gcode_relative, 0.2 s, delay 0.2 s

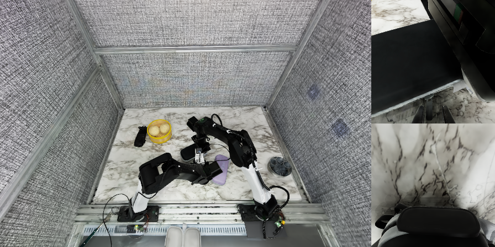R 364 -25 23, 0 1 -100, -89 -45 0, 82. L 277 -4 25, 81 9 -58, 10 -99 -1, 18. Camera -144 50 885, 64 2 -77, 0 -100 -2

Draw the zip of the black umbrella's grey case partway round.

T1 G91 G1 X0.0 Y0.0 Z0.0 A0.0 B0.0 C0.0 S70.2
T2 G91 G1 X0.2 Y-0.1 Z0.3 A-0.2 B0.1 C0.0 S0.0
